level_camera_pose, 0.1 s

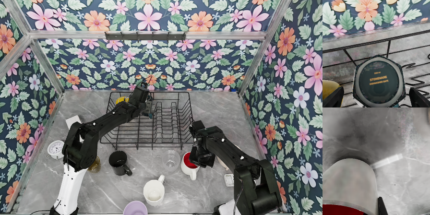R 182 835 344, 3 100 -3, 93 -4 -37, 8. L -82 779 666, 16 64 75, 98 1 -22, 93. Camera 900, 1 78 63, 100 -1 0
R545709336503600497593496463008 L479695416516564575598501478093

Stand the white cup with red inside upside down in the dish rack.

R546703332505599491593492464000 L479691413520566572597496476093
